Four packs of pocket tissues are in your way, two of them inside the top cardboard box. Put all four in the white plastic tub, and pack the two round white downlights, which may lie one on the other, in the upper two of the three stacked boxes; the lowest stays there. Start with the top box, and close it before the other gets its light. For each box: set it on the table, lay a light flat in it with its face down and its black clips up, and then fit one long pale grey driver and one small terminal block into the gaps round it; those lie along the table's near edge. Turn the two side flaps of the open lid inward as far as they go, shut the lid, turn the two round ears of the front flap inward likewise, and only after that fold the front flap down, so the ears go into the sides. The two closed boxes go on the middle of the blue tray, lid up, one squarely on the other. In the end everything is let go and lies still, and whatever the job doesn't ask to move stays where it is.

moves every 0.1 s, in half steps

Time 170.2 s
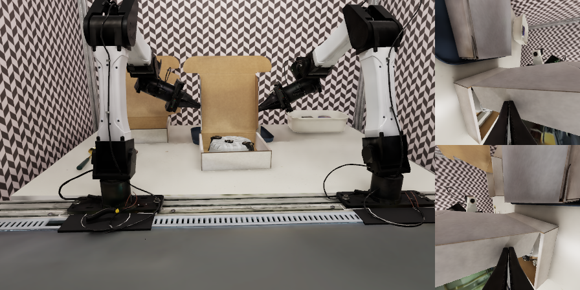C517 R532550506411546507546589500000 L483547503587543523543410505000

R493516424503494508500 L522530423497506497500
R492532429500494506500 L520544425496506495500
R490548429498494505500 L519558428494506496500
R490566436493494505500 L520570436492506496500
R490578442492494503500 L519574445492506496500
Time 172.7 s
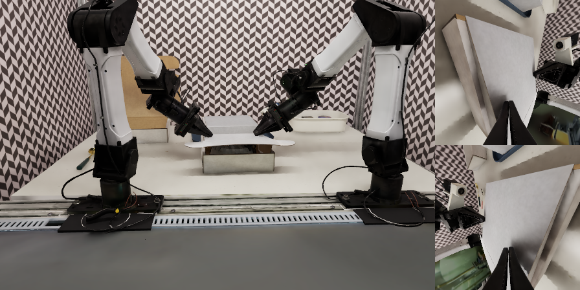C517 R526565477420560498559580509000 L493566474579560512560420503000

R528594513495510487500 L477580508498492511500
R528584513497510486500 L477568508499492509500
R529562515497510486500 L477554508497492510500
R531560510494510483500 L474552505494492513500
R534538507490510482500 L470528500488490515500
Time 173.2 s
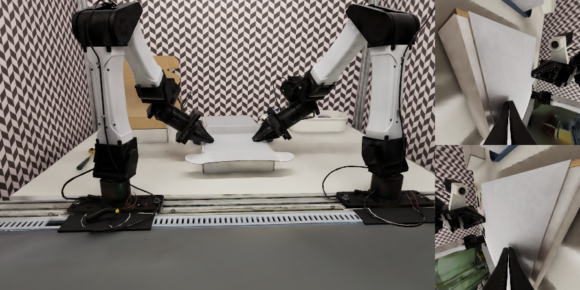C517 R526569477418558499557581511000 L494569475581557513558418499000

R537514502489510481500 L466506495489490517500
R543474496489510481500 L464466487487490517500
R547436490489510481500 L460428482489492517500
R564430476488504479500 L449420465488498515500
R582448456485500476500 L437436441484504516500
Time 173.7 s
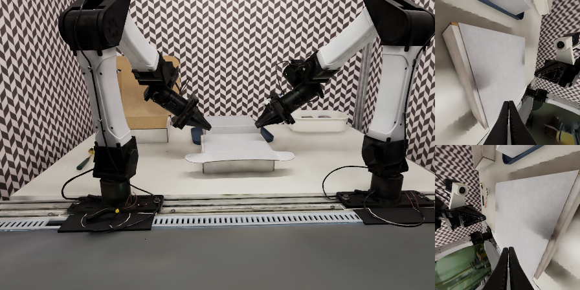C517 R528555475419559499558580513000 L492556472578561514561421499000

R607504431474496469500 L418490410473508520500
R619540410468492464500 L410522389467512522500
R601566414470490468500 L426546397471512519500
R582580418474492473500 L447558408477512514500
R559578437478496478500 L465558432482508510500
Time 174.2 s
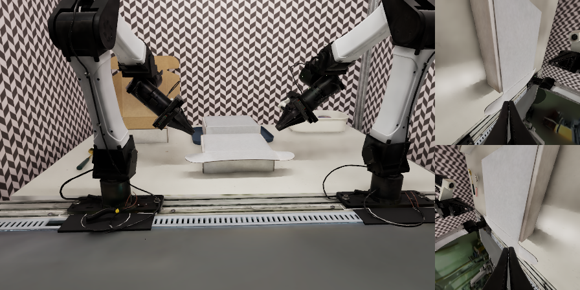C517 R541557463426566490566575510000 L481559457573568502568427503000

R545566459483500483500 L475548458487504507500
R536542483488502485500 L479528482494498506500
R532532493491504486500 L480516492496496506500
R531526498492504488500 L482510496496496506500
R531526498491506486500 L480510498496496506500
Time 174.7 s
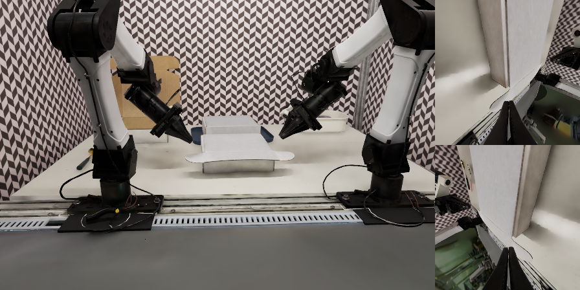C517 R543561459427567487566574511000 L480562453573568499568427503000

R531526498491506486500 L482510498494496506500
R528526496489506487500 L482512498493496505500
R525524493490504489500 L484510497493496505500
R518522490490502491500 L490508495494498502500
R511516490491502493500 L495506493494500502500
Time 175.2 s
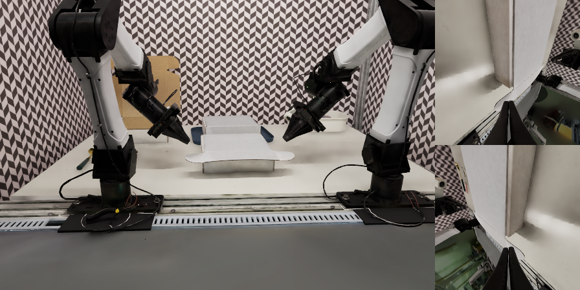C517 R546563460430570487570571508000 L478563454572570500570428504000

R504508494494502496500 L499504496
hold
hold
hold
hold
hold
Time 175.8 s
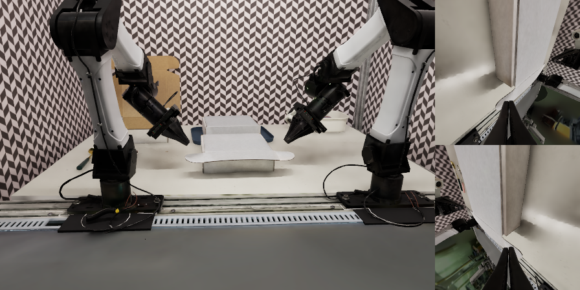C517 R546564459431571486571570507000 L478564453571570498570429506000

R500500483 L504500486
R503502465 L507502470
R503500459 L506502464
R501494466 L508500468
R496492482505498502500 L508500480
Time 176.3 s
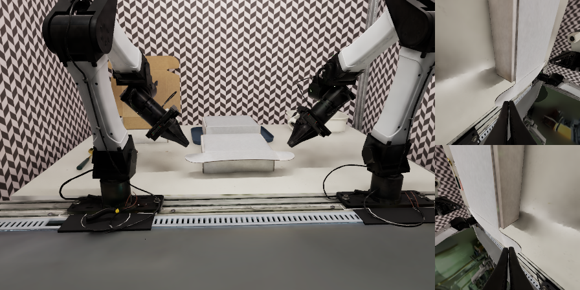C517 R548565454431571486571570504000 L478563450571570500570429505000

R495494491 L505502485
R495494498 L504504492
R495494498 L504504492
R495494498 L504502492
R495494498 L504502492
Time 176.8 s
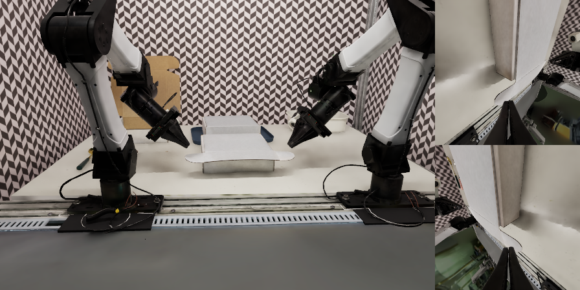C517 R547565452431571485571570504000 L478564448571570499570429506000

R497494499 L503500497
R498496501
hold
hold
hold
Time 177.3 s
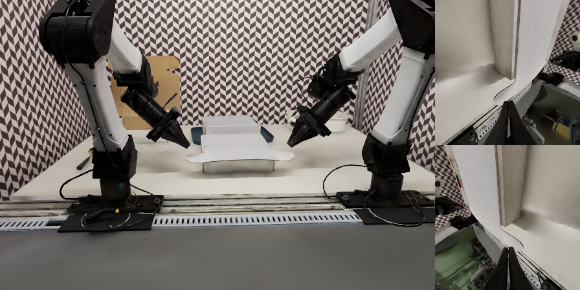C517 R547564452431571486571570505000 L479564448571570499570429507000

R498512501 L501518504
R497524503 L503536508
R492536503 L507548508
R489542506 L510550511
R483546506 L517540511
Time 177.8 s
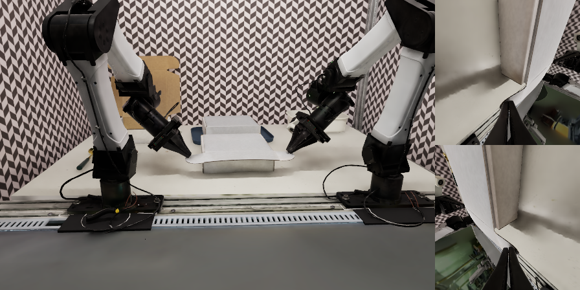C517 R547569451431571485571570505000 L479570447571570497570429507000

R479546505 L519532510
R473538501 L522524507
R468530499 L522518507
R461518499504504501500 L525512506
R460508499504506501500 L525508504
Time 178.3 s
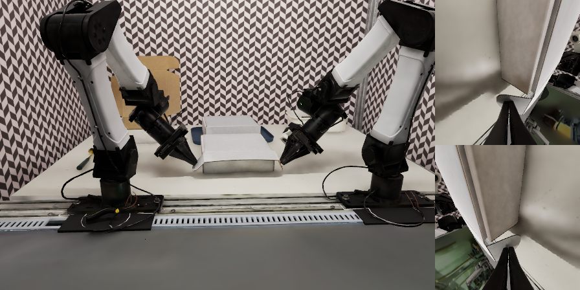C517 R541576447431571483571570506000 L484575445571570497570429506000

R463500504504508501500 L529502505
R467494507504508501500 L530496507
R477494514503508503500 L529492509
R484494516503506503500 L527492510
R484492514505502507500 L524490508502498493500
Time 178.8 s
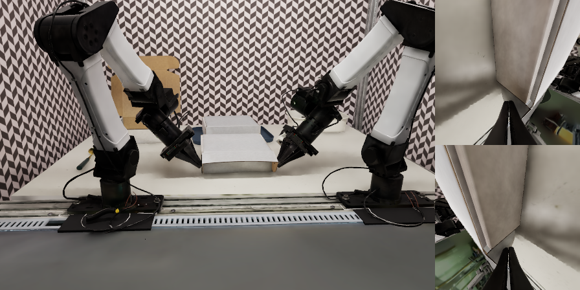C517 R538577446433573485573568503000 L487577445568573498573432508000

R483490512507500508500 L522488507503500490500
R481488511506498511500 L522484507504502488500
R481488511506498511500 L520484508504504488500
R482486510506496511500 L520484508506504487500
R482486510506496511500 L522484507506506487500
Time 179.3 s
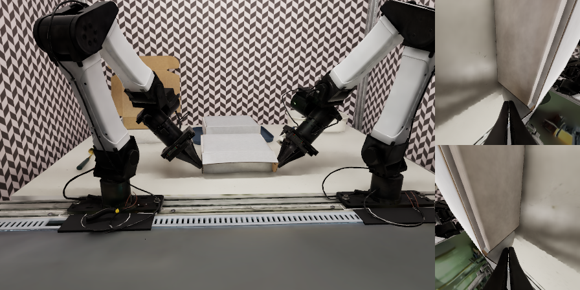C517 R538577447434573486574567502000 L487577445567574499574433510000

R482486510508496510500 L522484507506506487500
R482486508508496510500 L520484508506506487500
R505488513508498510500 L498486505506504487500
R527490516510500509500 L474488505506504487500
R534464512523514511500 L468464499519492489500
R537442502536528506500 L465442491532478493500
R523420488544540504500 L485416480545466497500
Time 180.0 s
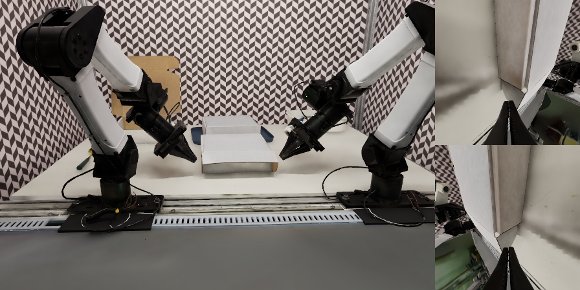C517 R541569448427568501568573509000 L483571445570570514570429503000

R513416493545554501500 L495408485547452501500
R484456497526552495500 L525440491527454503500
R462494507509550490500 L544474510510454505500
R455536524497544486500 L550516529496458508500
R456544537500540489500 L554520547503460501500
